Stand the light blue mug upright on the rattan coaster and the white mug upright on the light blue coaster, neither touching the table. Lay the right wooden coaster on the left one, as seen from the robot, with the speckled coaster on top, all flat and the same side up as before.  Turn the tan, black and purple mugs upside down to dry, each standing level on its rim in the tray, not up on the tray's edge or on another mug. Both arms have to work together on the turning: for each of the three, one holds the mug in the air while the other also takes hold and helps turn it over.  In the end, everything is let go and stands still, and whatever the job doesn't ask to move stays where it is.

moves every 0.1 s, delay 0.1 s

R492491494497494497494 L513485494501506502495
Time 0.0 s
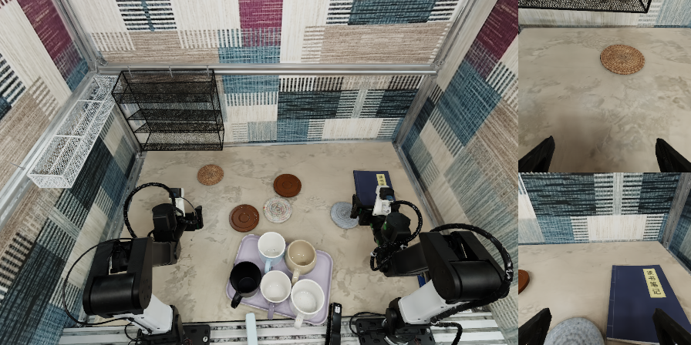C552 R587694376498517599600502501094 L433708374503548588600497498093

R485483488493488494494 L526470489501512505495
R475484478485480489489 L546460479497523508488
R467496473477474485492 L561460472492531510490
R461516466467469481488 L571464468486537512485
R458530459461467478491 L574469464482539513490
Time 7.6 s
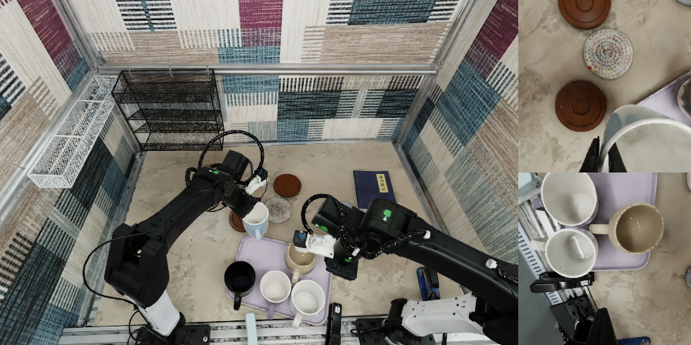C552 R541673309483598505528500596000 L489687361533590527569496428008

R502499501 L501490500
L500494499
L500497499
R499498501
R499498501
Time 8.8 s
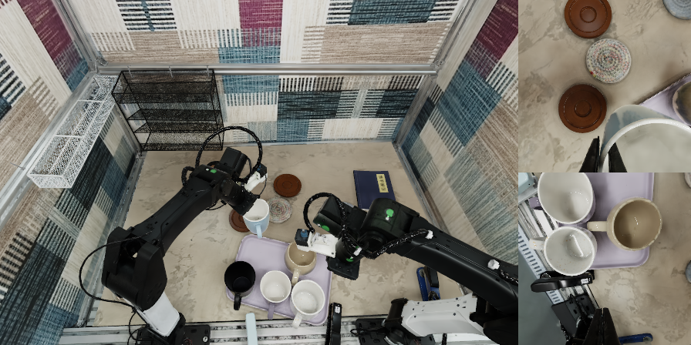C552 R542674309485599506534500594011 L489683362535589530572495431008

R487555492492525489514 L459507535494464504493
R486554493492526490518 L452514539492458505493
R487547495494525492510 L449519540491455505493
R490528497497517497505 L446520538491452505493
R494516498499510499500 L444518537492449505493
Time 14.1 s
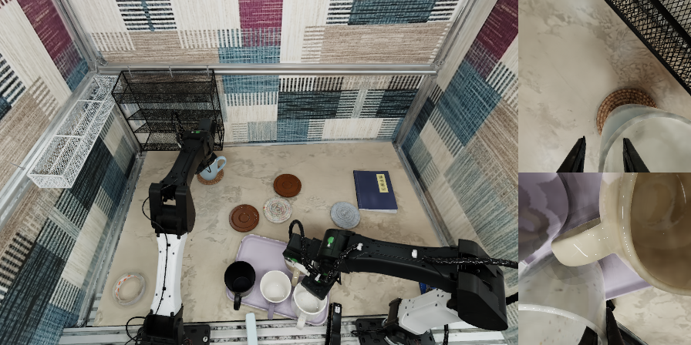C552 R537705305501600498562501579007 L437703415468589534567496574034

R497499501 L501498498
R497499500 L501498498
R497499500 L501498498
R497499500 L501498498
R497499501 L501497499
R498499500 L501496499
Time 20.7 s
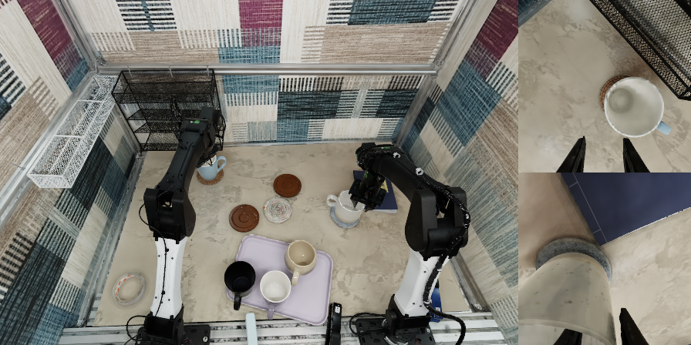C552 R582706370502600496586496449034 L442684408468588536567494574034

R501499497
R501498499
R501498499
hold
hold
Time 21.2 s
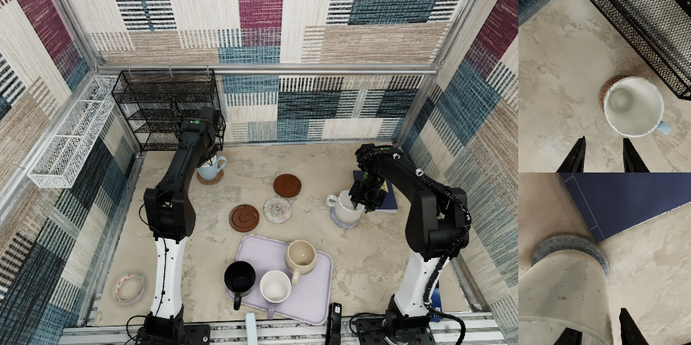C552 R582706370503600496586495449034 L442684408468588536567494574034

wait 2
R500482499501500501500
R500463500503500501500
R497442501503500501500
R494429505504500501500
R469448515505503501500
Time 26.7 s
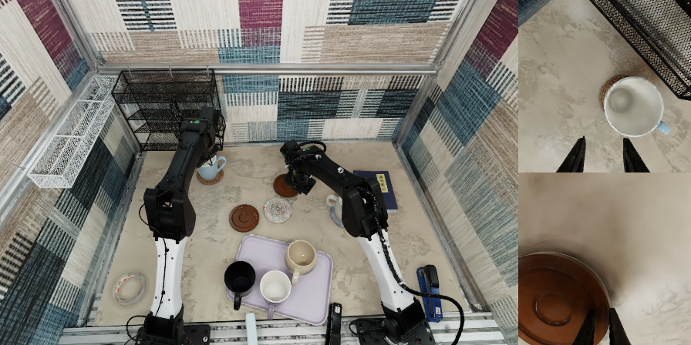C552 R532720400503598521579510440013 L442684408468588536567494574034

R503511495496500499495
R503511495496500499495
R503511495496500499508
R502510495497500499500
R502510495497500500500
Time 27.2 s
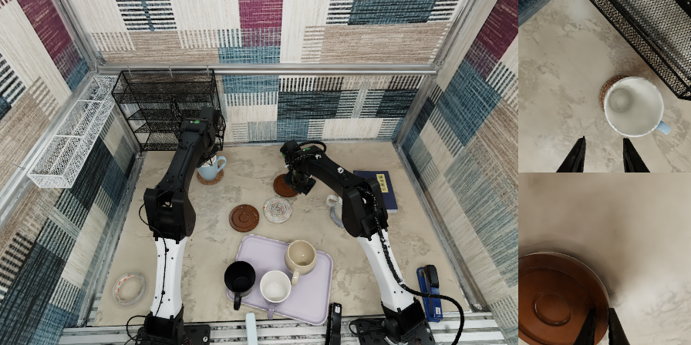C552 R532720400503598521579510440013 L442684408468588536567494574034

R502510495497500500500
R503510495497500499500
R503510495497500499500
R503510495497500499500
R503510495497500499500
R502510495497500499500
R503510495497500499500
R503510495497500499500
R503510495497500499500
R502510495497500499500
R503510495497500499500
R501486500502500502490
R498463505507500504490
R498450506509500506490
R497438507511500507490
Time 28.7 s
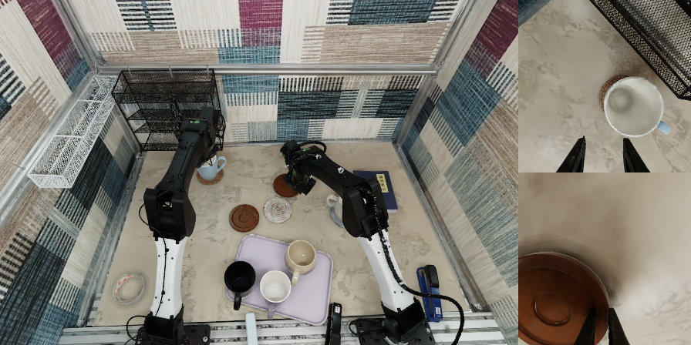C552 R532720400503598521579511440013 L442684408468588536567494574034

R489422502513495507490
R481408498515490507490
R462408483512476505490
R443414470509462503490
R429440462506453501490
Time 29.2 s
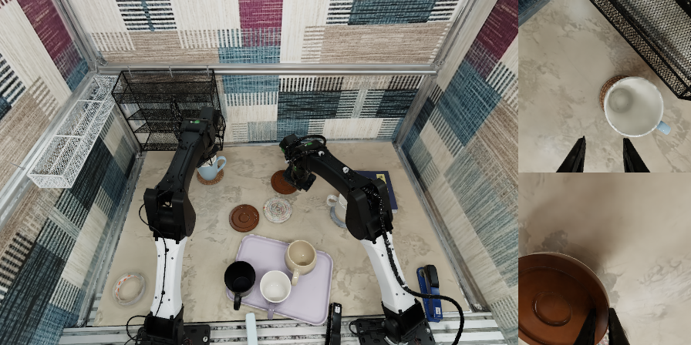C552 R525706395498597523587513453013 L442684408468588536567494574034

R426465457503449500490
R434491458501454499490
R441509463501459499490
R455514471501468499490
R465511478502475500490
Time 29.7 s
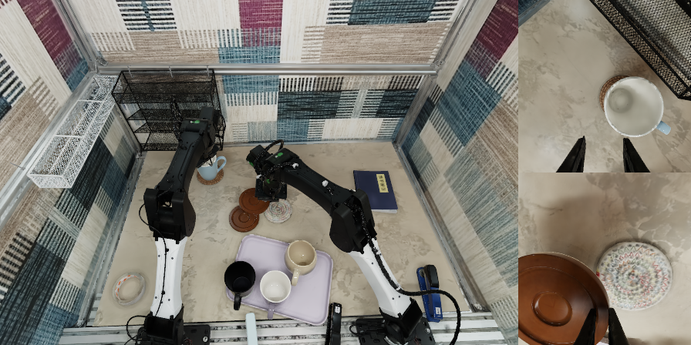C552 R500709375491599514600508506013 L442684408468588536567494574034

R476497491504485503490
R484485502505491505490
R489479508506495506490
R490477510506497507490
R490477510506498507490
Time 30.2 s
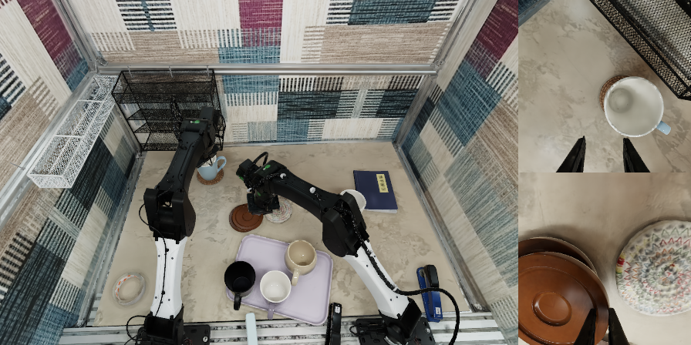C552 R497714371492599510598506517013 L442684408468588536567494574034

R490477510506498506490
R492477509506498506490
R493479508505499505490
R496484505504500504490
R498484503503500503490
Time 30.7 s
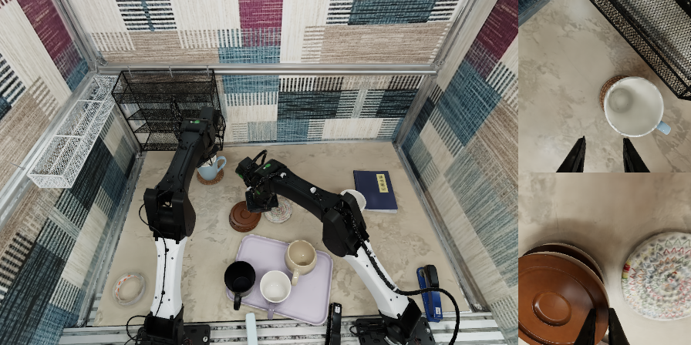C552 R495713372489599513598508519013 L442684408468588536567494574034

R499486502502500503490
R500487501
R500492501
R500497500
R500502500
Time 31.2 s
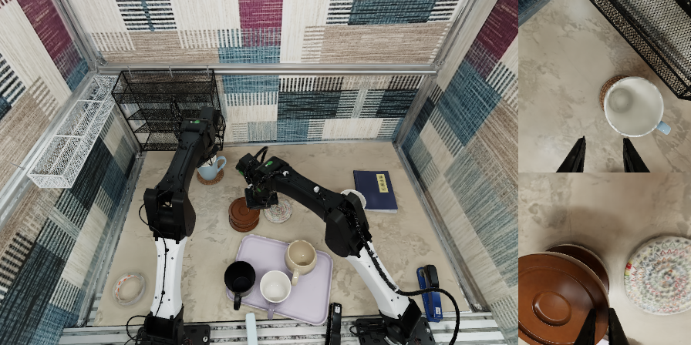C552 R494708373486598515597511520013 L442684408468588536567494574034

R501504500
R501504500
R501504499
R500504499
R500504499
R501503500
R501503500
R501503500
R500503499
R498511499
R497519498
R497525498
R498528498
R497523499
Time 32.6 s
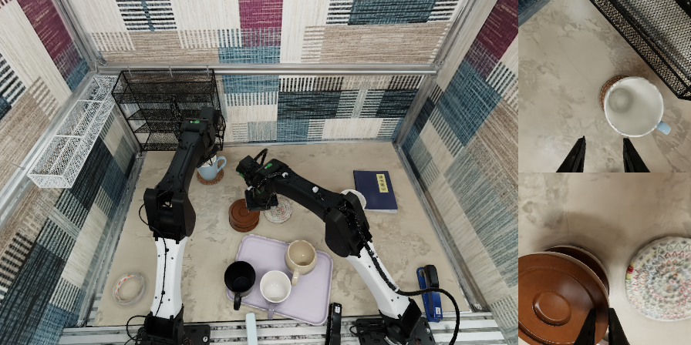C552 R494713373487598515597510520013 L442684408468588536567494574034

R496520501
R497516499500501499514
R499513498499501499514
R499511498499501498512
R500511497
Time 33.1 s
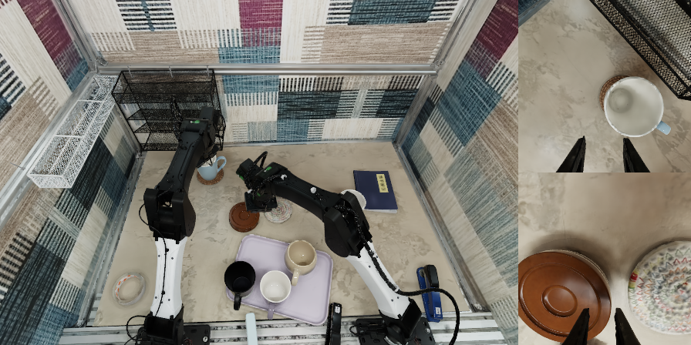C552 R493714373485598516597512520025 L442684408468588536567494574034

R500511496
R500511496
R500511496
R500511496
R500510496
R500508497
R500504498
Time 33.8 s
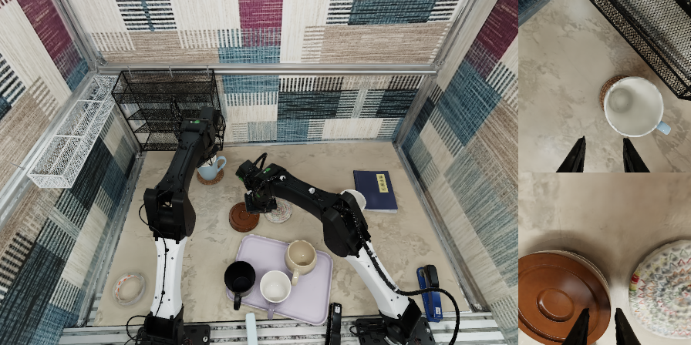C552 R493717373486598515597511520025 L442684408468588536567494574034

hold
hold
hold
R499471502505500505500 L511505497496507499500
R497441504509500509500 L522511493493515498500
R508436505507508512500 L539519487489526495492
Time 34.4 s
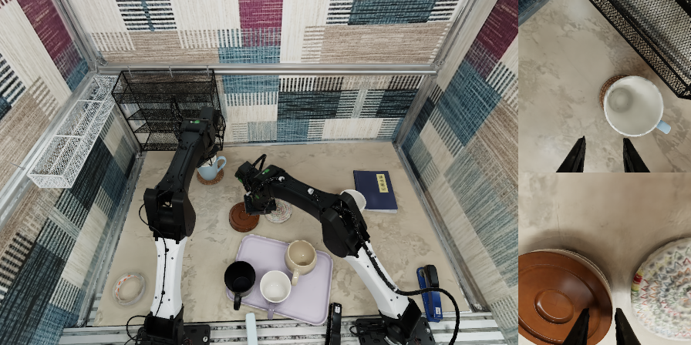C552 R494717372487598515598511519025 L443685408470589535570495572034

R518432506506517515500 L553527482487535493492
R536462505498529514509 L562527482487541491489
R547494506491538512509 L565526484489544489493
R554518508486545511510 L568524486492548487490
R554526507483548512506 L569525484492552485494
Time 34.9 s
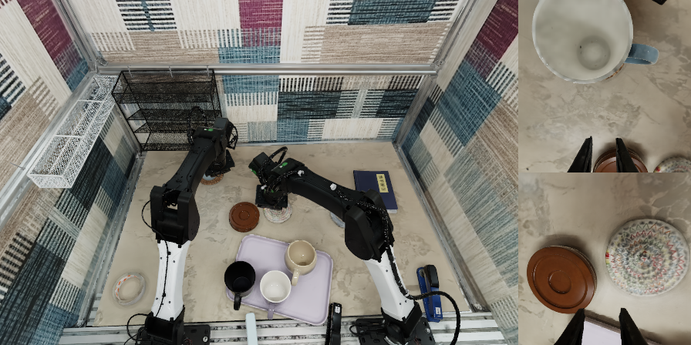C552 R507709372484597516597519486035 L463697400494596526594497533018

R542511504488541512507 L572524482494554483492
R532494506494534512500 L574524482496555482494
R514479508500522511500 L571531480496551483494
R502476507503512509500 L567538478495547484500
R497479505504506507500 L555544481494537487493
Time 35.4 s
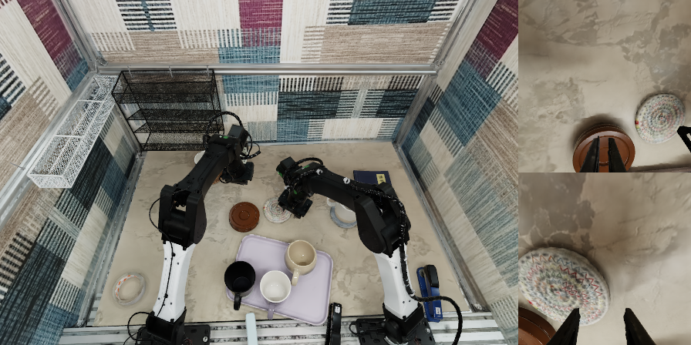C552 R522716373484598510582518446042 L488702393525595516594480473005

R498483503503503506500 L544545483493529490495
R499484502502501505500 L528535489494518493500
R499483501502501504500 L517523494496510495500
R500484502503500503500 L510514498498505496500
R501489502 L508512500498503497500
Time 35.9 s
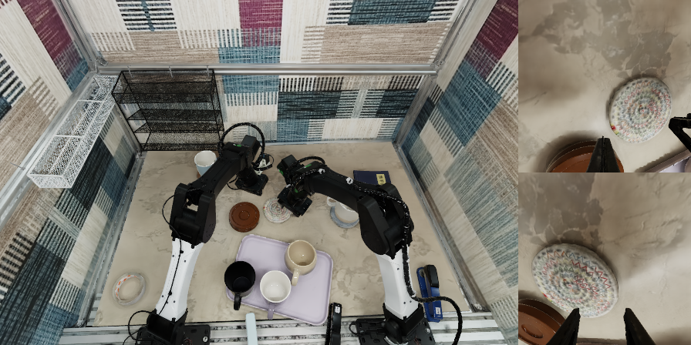C552 R520713374480597512580523445042 L498710389534594506584473453000

R502497501 L507512499497502497500
R501503500 L506512498497502498500
R501505499 L505512498497502498500
R500504499 L504510499
R501504500 L503505500
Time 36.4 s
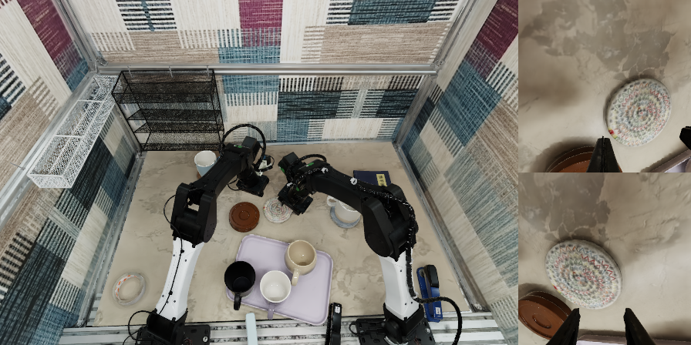C552 R520711374479597513580524445042 L499713388536593503583470452000

R500503500 L502500501
R500503500 L502497502
R500503500 L501497501
R500503500
R500503500
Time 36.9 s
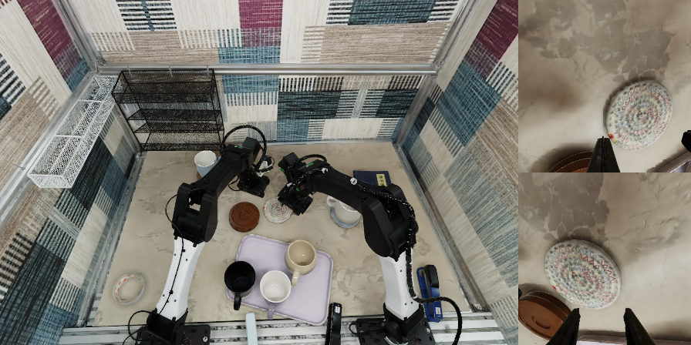C552 R520711374479597513580524445042 L499713389537593503582469452000

R500503500
R500512500 L501509498
R500522500 L503519496
R500528500 L503526496
R499529501 L501528495
R500525501499500500500 L499523498499499501500
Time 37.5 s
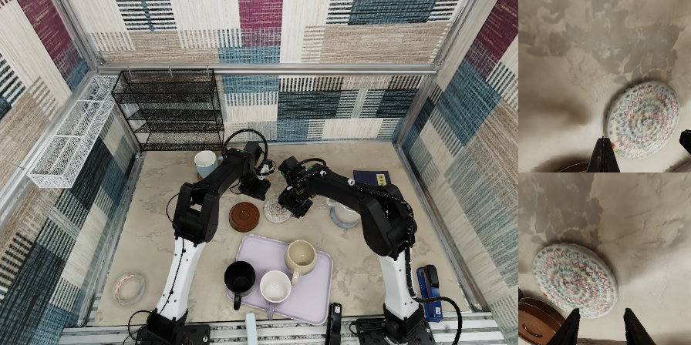C552 R521718373480597512580523445042 L501718388537593502582469451000

R501521500498500499500 L497523498499498502500
R500513500 L496519498498498502500
R500509500 L495516497498498502500
R500505500 L496512497498498502500
R500505500 L495510496498498502500
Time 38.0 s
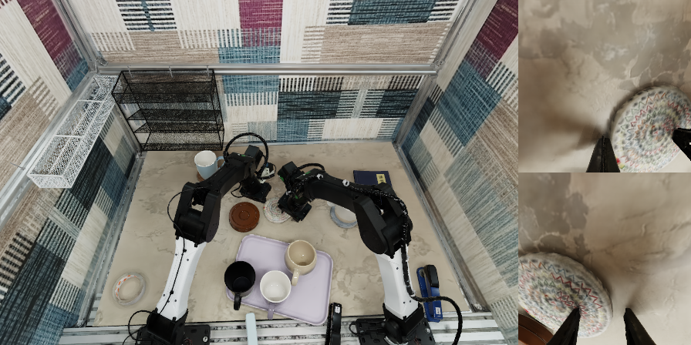C552 R521721373480597511580522444042 L501722388537593503581469451000

R500505500 L495510496498498502500
R500505500 L495510496497498503500
R500505500 L496507497498498502500
R500505500 L496506497498499502500
R500505500 L496506497
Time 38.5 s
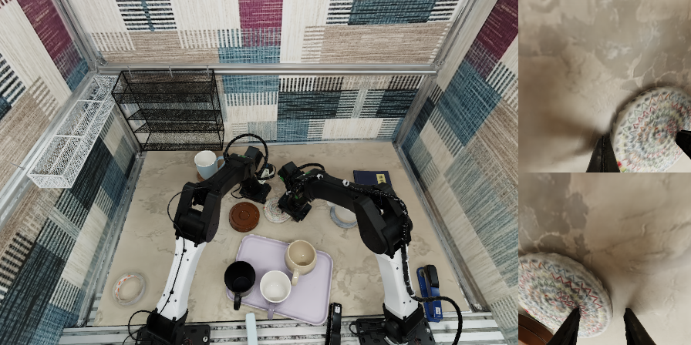C552 R521722373480597511580522444042 L501722388537593503582469452000

R500504500 L496506497
R500504500 L496506497
R500504500 L496506497
R501504500 L497506497
R501504500 L497505497
R501504500 L497505497
R500504500 L497505497
R500504500 L497505497
R501504500 L497505497
R501504500 L497505497
R501504500 L497505497
R499503501500500500500 L497505497
R498503503 L497505497
R493502506502500501500 L497505497
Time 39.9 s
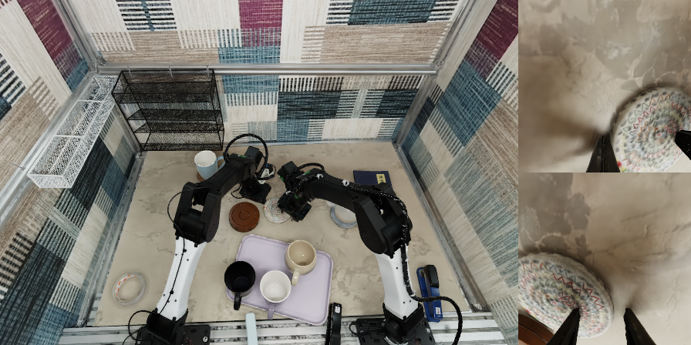C552 R521721373480597511580522444042 L501722388537593503582469452000

R489501509502500502500 L497505497
R488500509503500502500 L497505497
R489498510503500503500 L497505497
R492497507504500504500 L497505497
R491495508506500507500 L497505497
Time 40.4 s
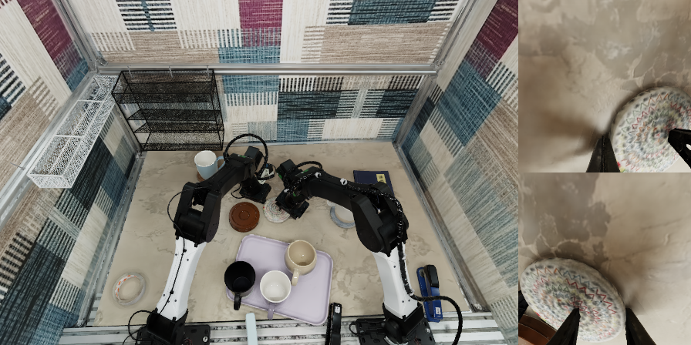C552 R519721376479597512580524445042 L501722388537593503582469452000

R492493507510500512500 L498505497
R494492507514500518500 L498505497
R493490506517500522500 L497505497
R492489504517499523500 L497505497
R492489504517499523500 L497505497
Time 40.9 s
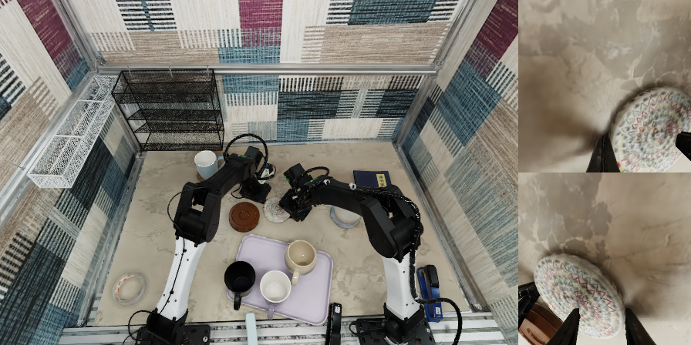C552 R519720375463590524574544448042 L501722388537593503582469452000

R493489504517499522500 L497505497
R493491504516499521500 L497505497
R493492504515500520500 L497505497
R489493506514500519500 L497505497
R488493506511500517500 L498505497
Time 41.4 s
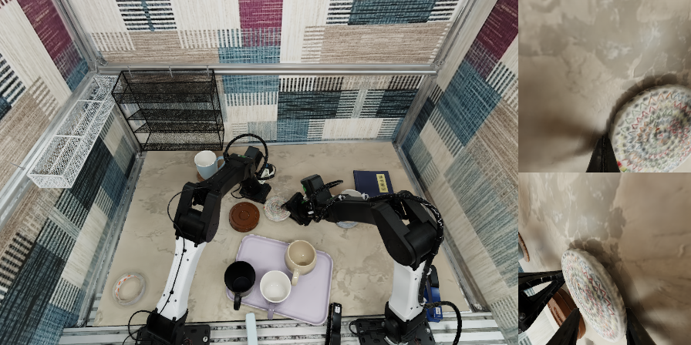C552 R519718377442571540559570460042 L501722388537593503582469452000

R490491503506501511491 L498505497
R495489501503501507491 L497505497
R497485498501501504485 L497505497
R497479499501500503490 L498505497
R495474500502500503484 L498505497
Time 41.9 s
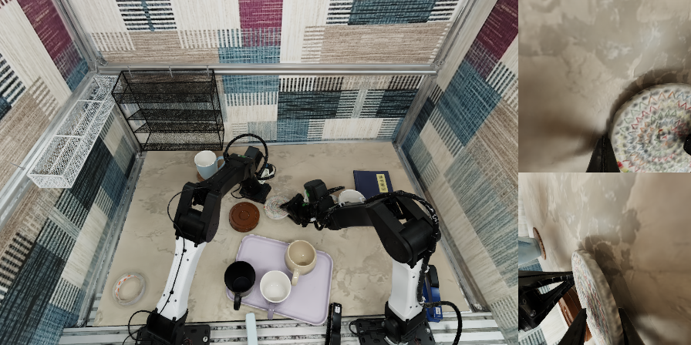C552 R517719378438566543553575462025 L501722388537593503582469452000

R493468502502500503489 L498505498
R491464504503500503478 L498505498
R491468504501500502482 L499505497
R494480500499501500489 L499505497
R498491495496501498494 L499505497
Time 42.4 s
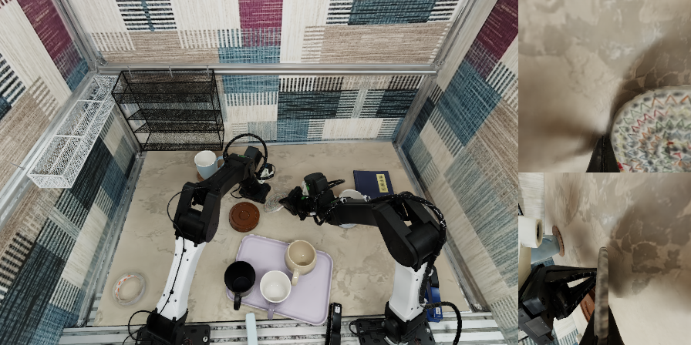C552 R514711381434561545550580466007 L501722388537593503582469452000

R498491495497501498494 L499505497
R498491495498501499494 L499505497
R498492495 L499505497
R498492495 L499505497
R498492495 L499505497
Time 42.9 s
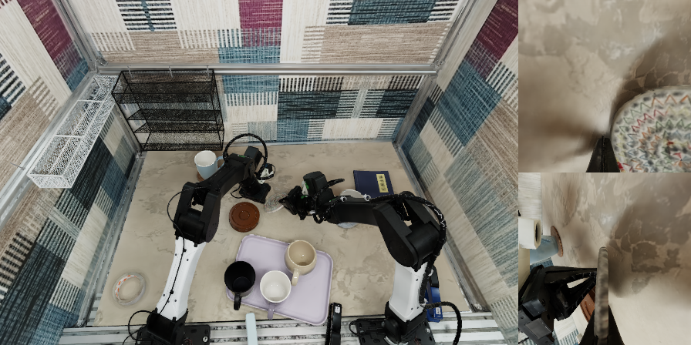C552 R514710381435562544551579465006 L501722388537593503582469452000

R498492495 L499505497
R498492495 L499505497
R498492495 L499505497
R499493496 L499505497
R500494498 L499505497
R499494501 L499505497
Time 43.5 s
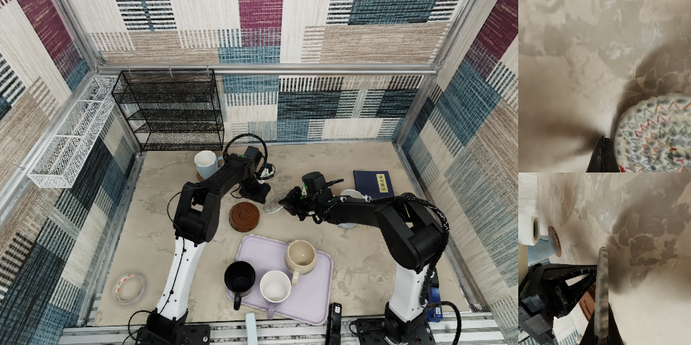C552 R514710379436564543552577463006 L501722388537593503582469452000

R499495502 L499505497
R499495503 L499505497
R499495502 L499505497
R499495502 L499505497
R499495502 L499505497
R499495502 L499505497
R499495502 L499505497
R499495502 L499505497
R499495502 L499505497
R499474503504500503494 L500477503505500498500
R498453503507500504494 L501449509511500495500
R499449503507500504494 L490431505510503498514
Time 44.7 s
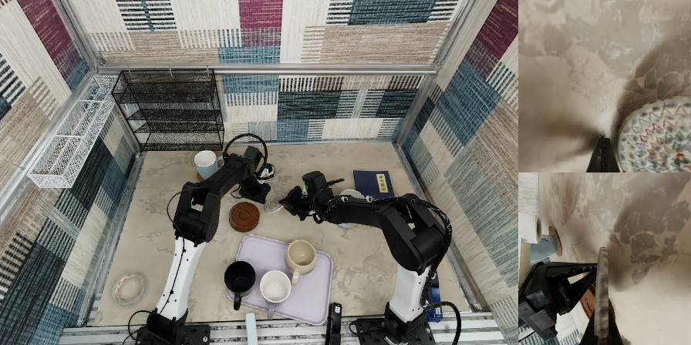C552 R514706379436563544551578464006 L500722388536593503582470452000

R498454503505500503494 L480413501508506500506
R498476503 L470405482513515503506
R500496501 L461404462518524506500
R500506498497499498494 L461414438523534512508
R499507497497498499494 L468425432526541515507
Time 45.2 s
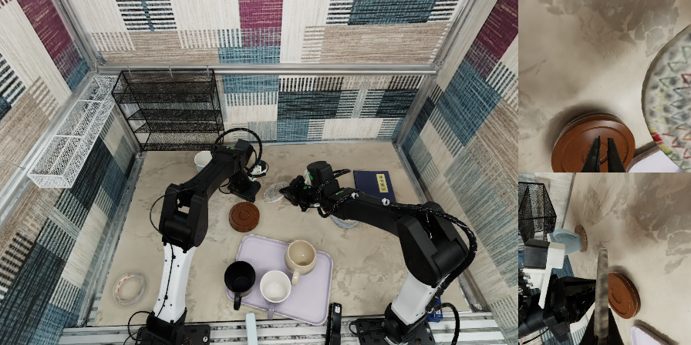C552 R514693379434558547549581468006 L486704374525597502576481438009

R489494493499492501494 L488441435529544517510
R480482488500486503494 L505452439530544517507
R462476487504478506494 L530468442527543515511
R446475488507472508494 L547479447525541513508
R440498486506470508494 L560489454521538510509
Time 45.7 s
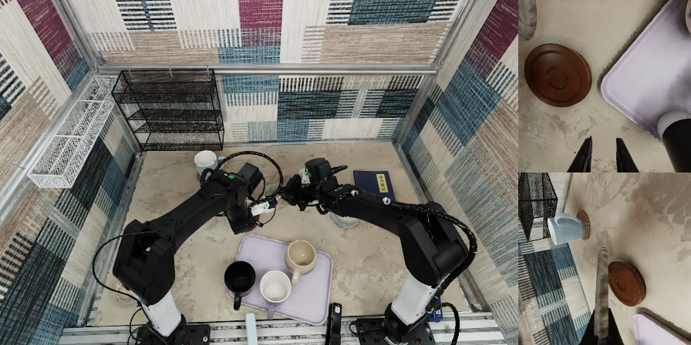C552 R506686376424553537548585477006 L488695341503599514528512405025

R440527485503470506494 L564494457518535509505
R455549485499476502494 L553485467516528503507
R467551488499482501494 L542480474514522499500
R480528495502489502494 L527476490511512495500
R486507501504493503494 L517476502508505493500
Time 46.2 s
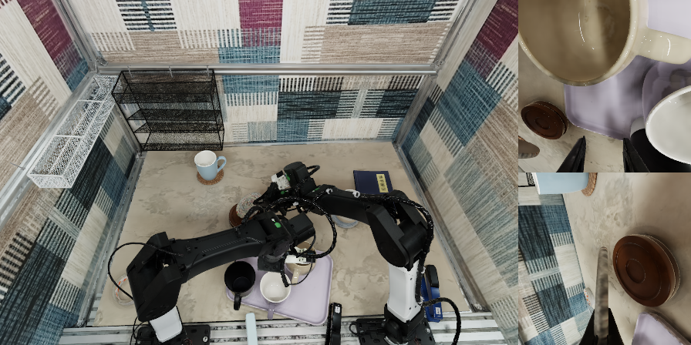C552 R491700370416552514551585486006 L505698323497597525485525404034

R490498504505495504494 L513477507506501491500
R491499504504496503494 L512477507505501491500
R493502503503497502494 L513477506504501490500
R494504503503498501494 L513477506504501490500
R495505503 L513478505504501491500
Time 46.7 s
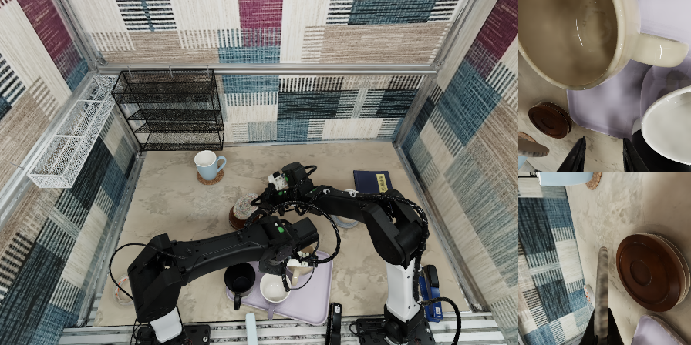C552 R489698371414549513548587491006 L506697324497596528484527405034

R496506501 L511480504503500492500
R498504500 L507486502502500494500
L503494500501500497500
hold
L500502499
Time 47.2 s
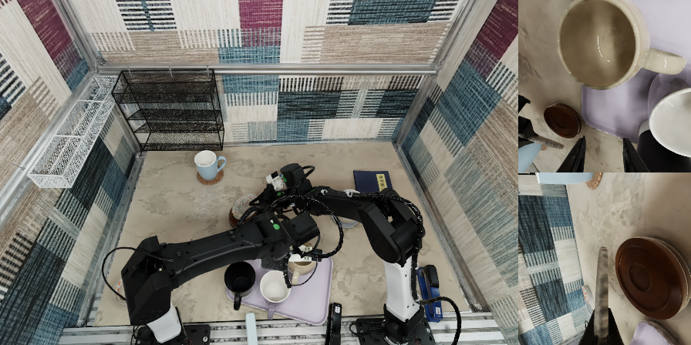C552 R488699371414549513548587492006 L509692325505595532486532406034

L499502499
L499503499
L499502499
L499502499
L499502500
L499502500
L499502500
L499502499
R497508500 L499502499
R493515501 L499502499
R492521501 L499502500
R493525501 L499502500
R497521502 L499502500
R499516503 L500502499
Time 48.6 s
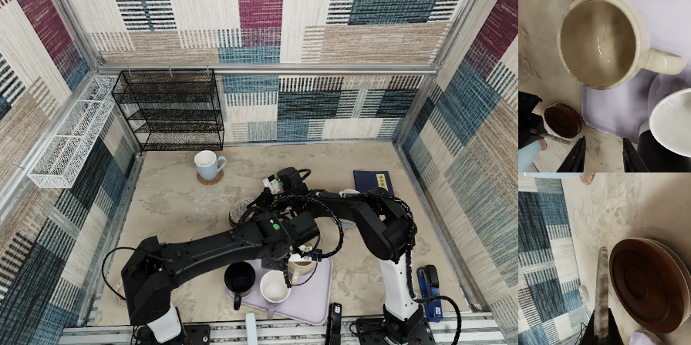C552 R486705370413549511548587493006 L509692325505595532486532406034

R501511503500502500520 L499502499
R502510501499502500520 L499502499
R503510500498502499516
R503511499498502498500
R504512499497502498500
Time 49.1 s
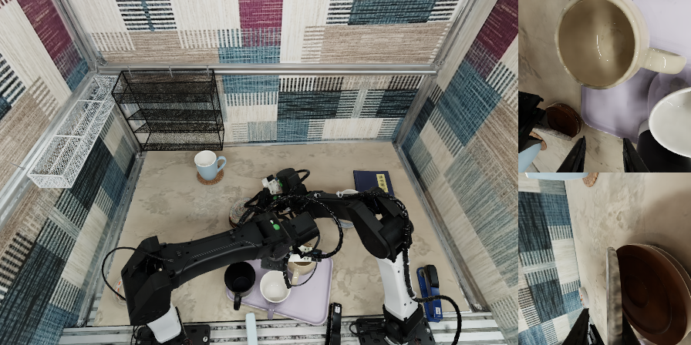C552 R485705371413547512547588495025 L508692325504595531486532406034

R504512499497502498500
R511513498497502498500
R518513496497501498500
R524511496
R525504498
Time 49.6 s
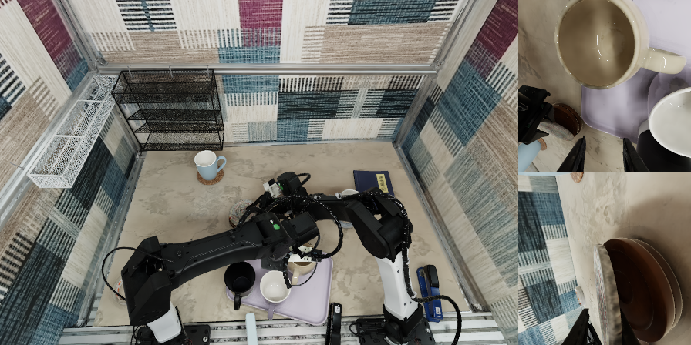C552 R488711368414550511549586491025 L508692325504595531486532406034

R526497500
R525491501504499503500
R527494499504500501500
R527496497503499501500
R516495498
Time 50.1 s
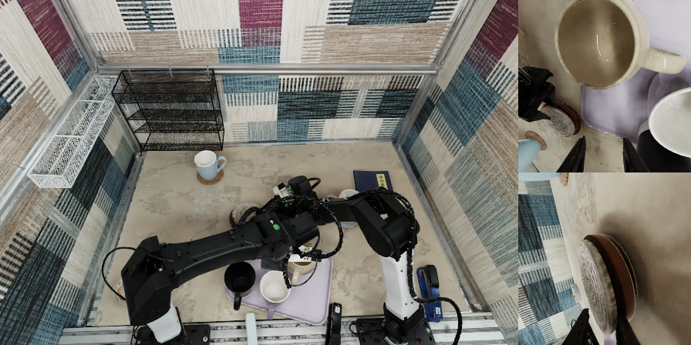C552 R497713368413549512548587491025 L508692325504595531486532406034

R504495500
R493489502503499501500
R488488503503499501500
R484488504503499501500
R482490505
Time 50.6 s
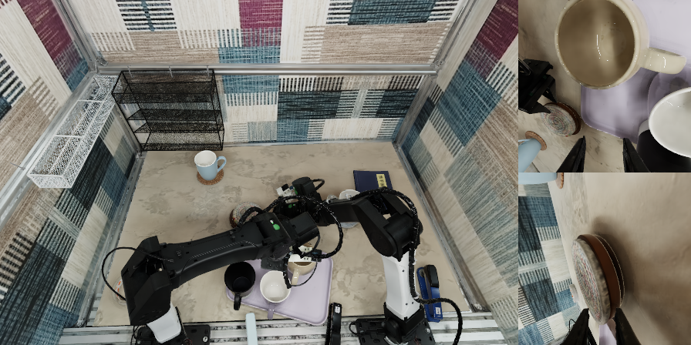C552 R496713368414549512548587492025 L508692325504595531486532406034

R489494505
R495498504
R498498504
R499497504
R499497504
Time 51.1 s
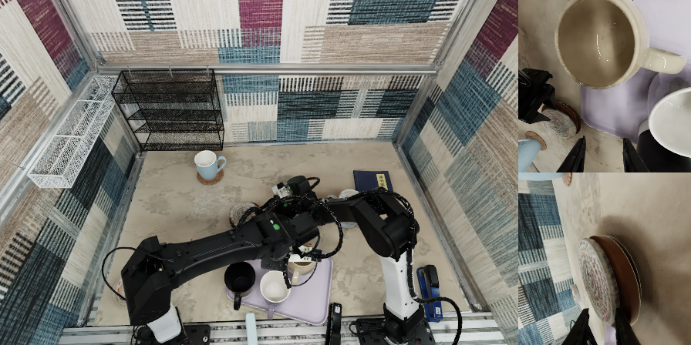C552 R494712369413548512548587493025 L508692325504595531486532406034

R499497503
hold
hold
R501502499
R501502499
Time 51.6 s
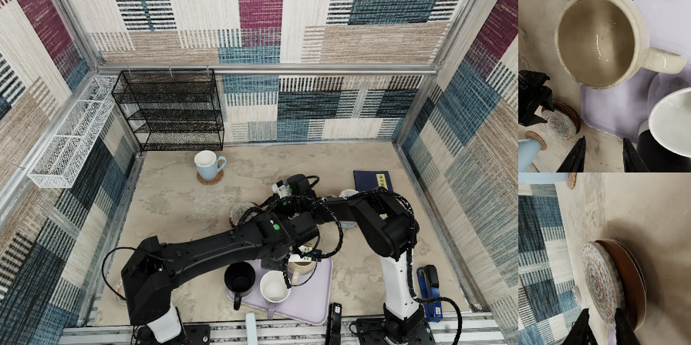C552 R493711370413548513548588493025 L508692325504595531486532406034

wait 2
R506477500504500502500
R512453500507500505500
R527443497508499504500
R539436493509498503500
R551437492519495502507 L510491505
